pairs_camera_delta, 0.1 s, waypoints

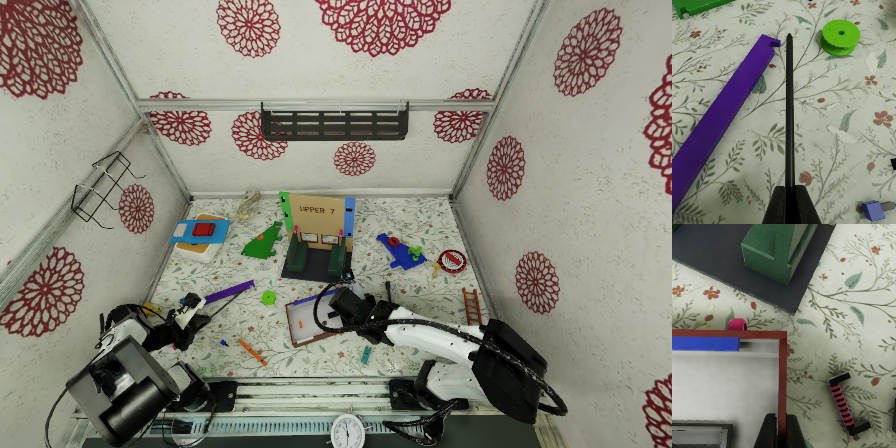R 52 236 840, -10 1 99, 96 -27 10, 4. L -385 284 832, 49 -2 87, 75 51 -42, 5. Camera 879, 0 -64 -77

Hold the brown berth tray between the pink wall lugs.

R: position x=-4 y=-4 z=-2 rotation rx=+0.6 ry=-0.8 rz=+1.3 grip=-4 | L: position x=-1 y=+0 z=+0 rotation rx=+0.0 ry=+0.3 rz=+0.2 grip=-5
